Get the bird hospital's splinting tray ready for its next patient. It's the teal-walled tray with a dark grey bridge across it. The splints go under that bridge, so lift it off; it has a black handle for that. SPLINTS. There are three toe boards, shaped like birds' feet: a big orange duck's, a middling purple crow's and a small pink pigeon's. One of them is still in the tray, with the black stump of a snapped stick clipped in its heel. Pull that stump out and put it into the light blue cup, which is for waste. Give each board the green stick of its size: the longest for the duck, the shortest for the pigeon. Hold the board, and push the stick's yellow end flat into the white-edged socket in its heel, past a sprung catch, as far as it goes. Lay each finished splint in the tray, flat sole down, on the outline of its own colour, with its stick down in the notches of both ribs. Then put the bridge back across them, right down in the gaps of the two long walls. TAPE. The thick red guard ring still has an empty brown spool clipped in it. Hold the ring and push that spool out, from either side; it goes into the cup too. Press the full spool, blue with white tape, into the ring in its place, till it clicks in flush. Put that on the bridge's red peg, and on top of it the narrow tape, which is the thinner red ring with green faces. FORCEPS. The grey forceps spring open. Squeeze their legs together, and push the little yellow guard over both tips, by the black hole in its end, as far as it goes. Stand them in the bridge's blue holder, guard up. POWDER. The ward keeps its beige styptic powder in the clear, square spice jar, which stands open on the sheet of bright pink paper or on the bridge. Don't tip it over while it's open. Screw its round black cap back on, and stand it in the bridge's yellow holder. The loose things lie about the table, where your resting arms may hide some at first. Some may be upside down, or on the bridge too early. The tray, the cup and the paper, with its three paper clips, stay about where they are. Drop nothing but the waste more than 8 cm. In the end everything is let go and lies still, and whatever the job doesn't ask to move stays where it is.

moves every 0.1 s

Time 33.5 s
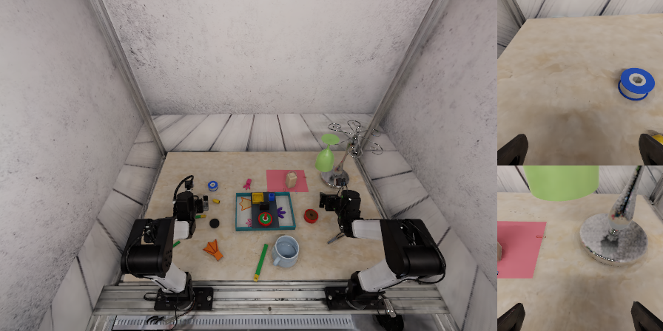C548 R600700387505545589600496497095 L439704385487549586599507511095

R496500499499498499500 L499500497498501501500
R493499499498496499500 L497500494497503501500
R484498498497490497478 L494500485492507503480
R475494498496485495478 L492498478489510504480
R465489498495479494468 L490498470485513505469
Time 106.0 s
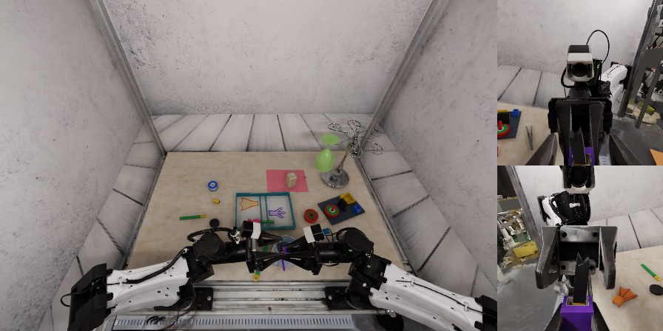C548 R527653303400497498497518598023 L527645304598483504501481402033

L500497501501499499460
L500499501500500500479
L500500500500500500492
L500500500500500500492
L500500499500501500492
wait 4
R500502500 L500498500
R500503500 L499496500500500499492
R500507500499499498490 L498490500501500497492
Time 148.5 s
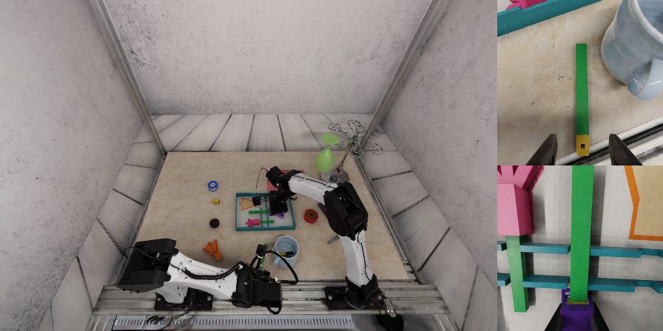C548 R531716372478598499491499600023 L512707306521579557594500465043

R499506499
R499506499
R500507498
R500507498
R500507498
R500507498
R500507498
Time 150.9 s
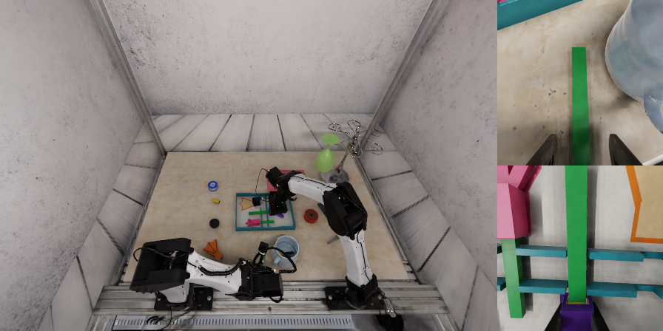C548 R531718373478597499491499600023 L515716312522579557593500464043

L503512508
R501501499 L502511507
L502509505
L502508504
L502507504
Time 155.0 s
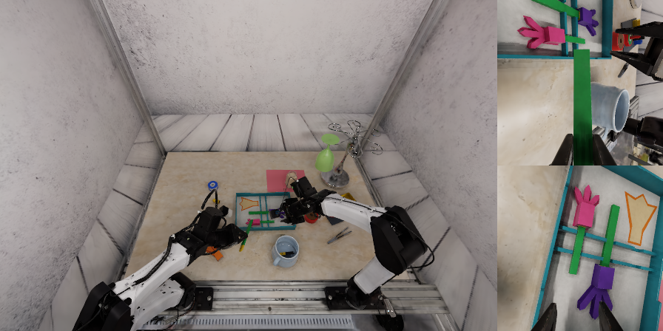C548 R538702358448583519476465590039 L501692332575560527562421502015

R484451504529488526500 L525460510492504469490
R485449503529488526500 L526458510493503468490
R485448503530488526500 L527457511493502468490
R486447502530487526500 L529455512493502468490
R486446500530487526500 L531453513493501468490
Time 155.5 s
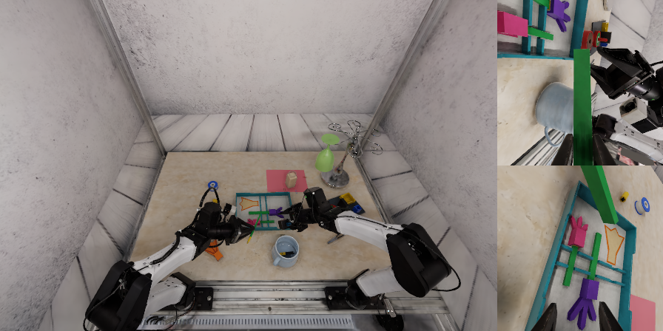C548 R537698354428564527477440577039 L509687337590539521535409520015

R487446499531487526500 L532452513495501470490
R488445498531487526500 L532451511497501471490
R489449501526490521500 L525455505501502477490
R490447501527490520500 L519459502503502481490
R491446498528489521500 L515463501504501485490
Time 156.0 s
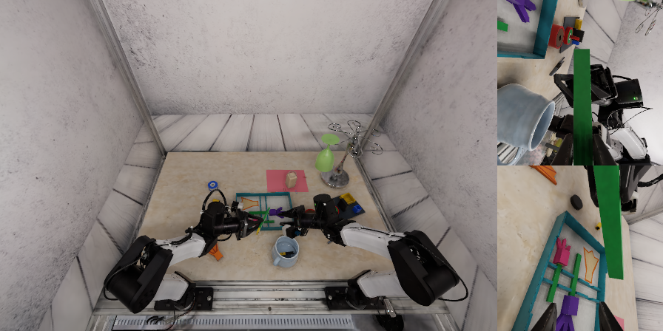C548 R536692351414542529483422561039 L517681342596520521513406531015

R494448494528489522500 L511469500505502488490
R495450494527489521500 L508475500505501491490
R494450495526490520500 L505477500506501493490
R495457499521493515500 L504480499505501495490
R496461498518494514500 L504482499505501496490
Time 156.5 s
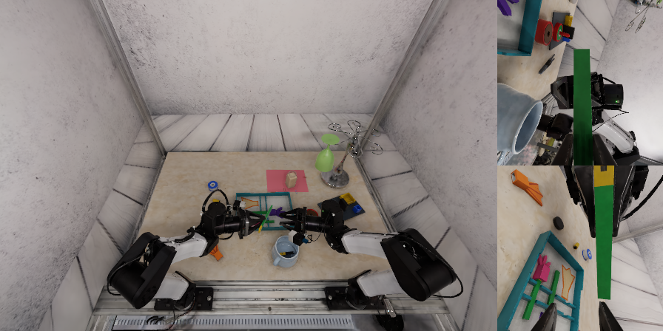C548 R535686348406521526492410543039 L519678342597515521508405531015

R497462498517495513500 L504483499505501496490
R498465496517495513500 L503483499505501496490
R499467497515496512500 L502485500505501496490
R499468498515496511500 L501487501504501497490
R500468499514497510500 L501491501503501498490
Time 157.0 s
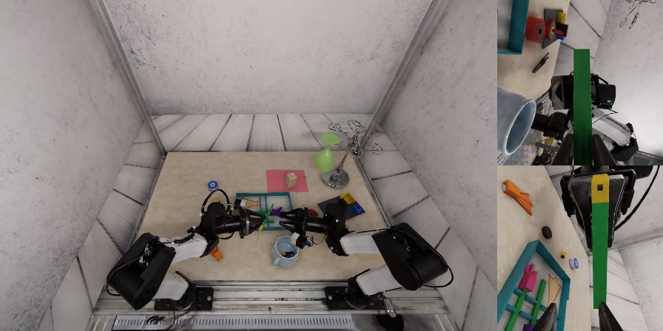C548 R534683346403510523498406535039 L519676342597511521505404528015

R500471500512497509500 L501494501
R500474501510498507500 L501496500
R500476502508499506500 L501498500
R500478501508500505500
R500479502507500504500
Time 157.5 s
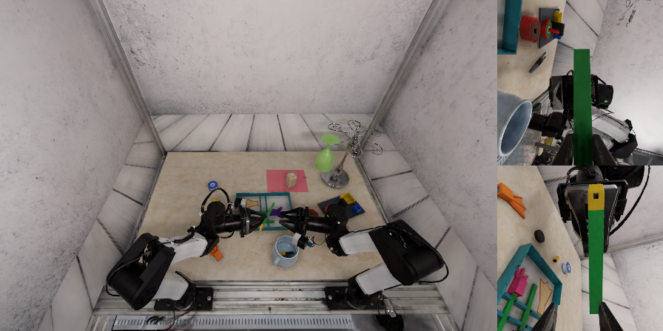C548 R534680345403505522502405530039 L520674342597510520504404527015

R500482502506500504500
R500485502505500503500
R500489502504500502500
R500492502
R499495502
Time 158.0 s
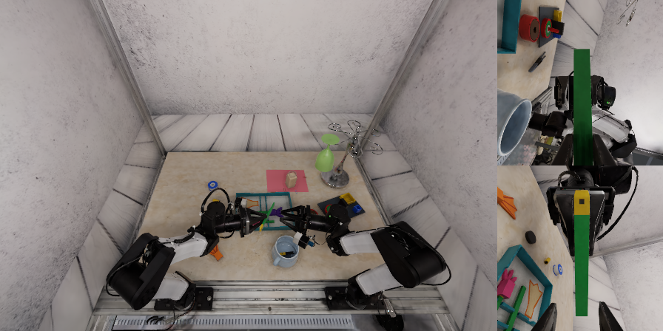C548 R534676346402501522504403525039 L520674342597510520504404527015

R499498502
hold
R500502501
R500502500
R500502501
R500502501
R500502500
R500502500
R500502500
R500502500
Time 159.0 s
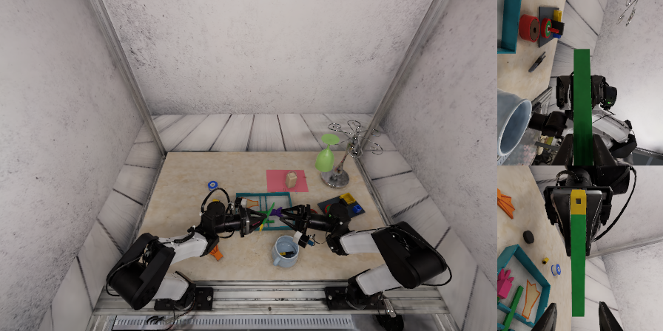C548 R534676346402501522505403525039 L520674342597510520504404527015

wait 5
R497501501
R495501501
R489500503499501499500
R483500505
R485500505
R487502507
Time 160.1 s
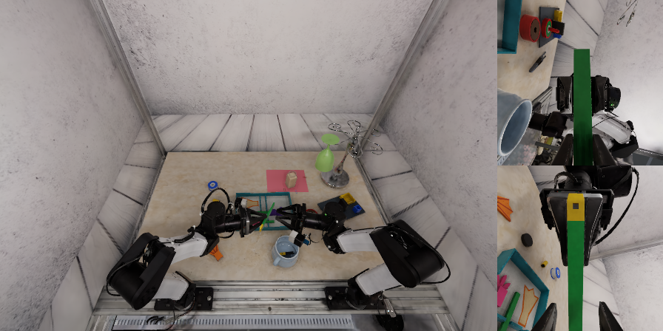C548 R530675346402502521504403525039 L520674342597510520505404527015

R488503507
R487502506
R488501505
R490501505
R490501504
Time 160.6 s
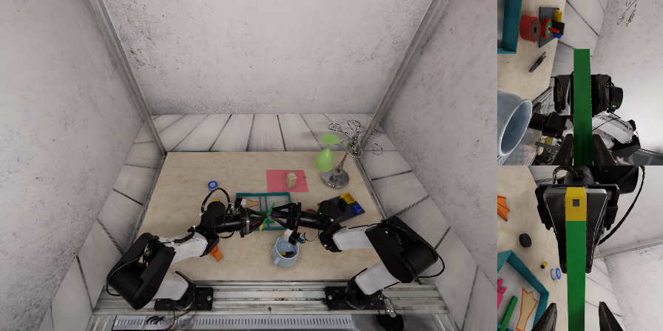C548 R526676348402502522503403526039 L520674342597510520505404527015

R489501504
R492501503
R494501503
R496501503
R496501502
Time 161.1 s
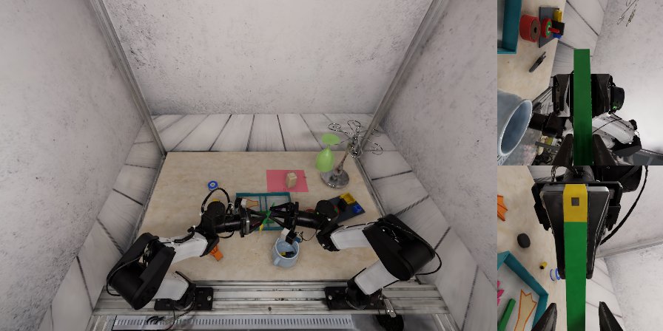C548 R524676349403502522504403526039 L520674342597510520505404527015

R496501502
R497501501
R497501501
R497501500
R497501501
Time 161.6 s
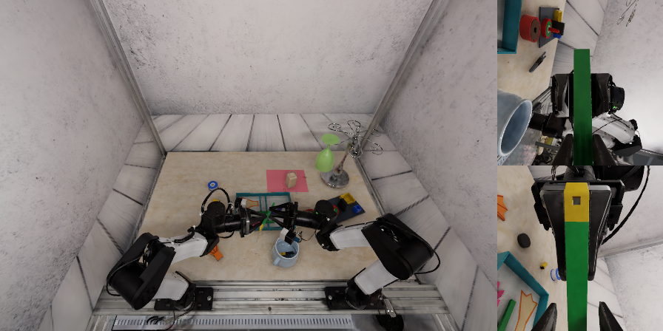C548 R524676349403503522503404526039 L520674342597510520505404527015

R499500501500501500461
R500498501501501500461
R500498500500500500485
R500499500500500500485
R500499500500500500485
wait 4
L500500500500500500514
L500500500500500500514
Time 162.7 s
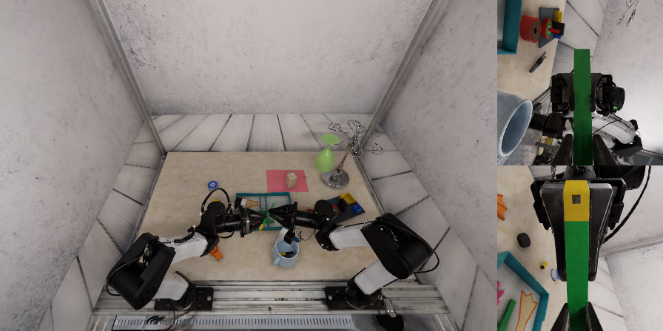C548 R523676349403503523503404527015 L520674342597510520505404527022

L500500500500500500512
R500497499
R500496499
R500496499
R500496499 L499500499500500500508
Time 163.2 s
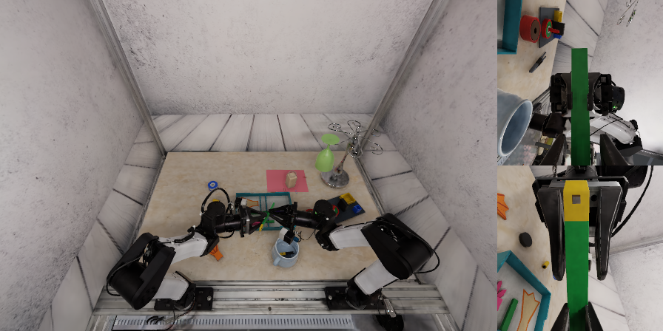C548 R523677349403504523503404527015 L520674342597510520505404527030

R500497499 L499500499500500500508
R500498499 L492499498
L486499496
L474498492
L464500488500501502500
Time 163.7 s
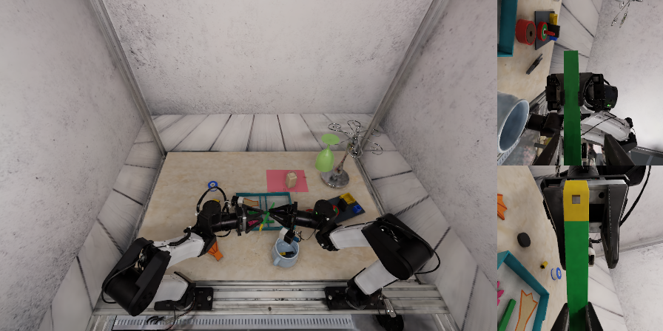C548 R523676349403503523503404526015 L515671342597508522503403524035

L464508486501501505510
L469514486503502508510
L482523490507503512514
L491530494510503515509
L498532497513503517505
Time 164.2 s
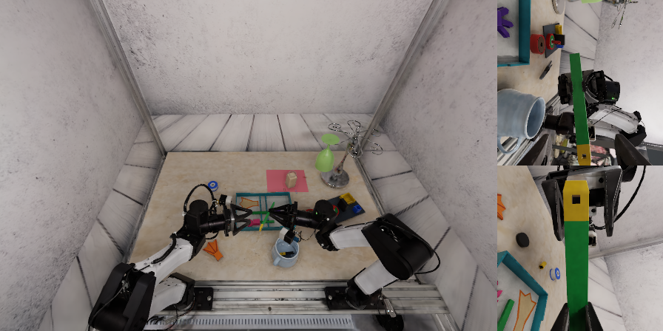C548 R523676349403503523504403526015 L506673341596514524512401512053

L499528500517502518500
L499524504519501519500
L499523505520501520500
L499523504520502520500
L497525503520503521500
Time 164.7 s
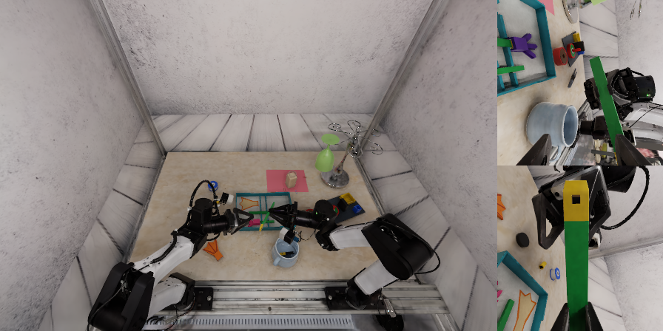C548 R523676349403503523504403526015 L505680343592528527532406488054

L496526502519504521500
L496525501519506522500
L495524500518507522500
L494523499518508522500
L493523497517509522500
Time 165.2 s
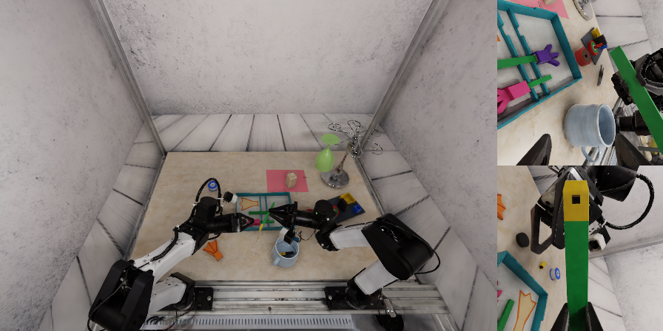C548 R523676349403503523504403526015 L504686344586542529551422463054

L493524495516510522500
L493524494516511522500
L492523494515512522500
L491522493515513522500
L490521493514513522500
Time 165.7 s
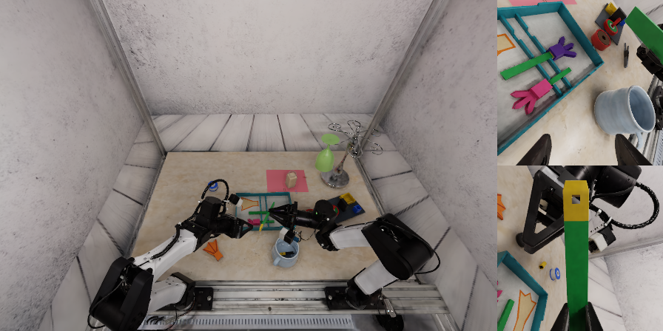C548 R523676349403503523504403526015 L502692343578556528561446441054

L489521491514514522500
L488521490513515522500
L488520489512516522500
L487519489511517522500
L487519488510518522500
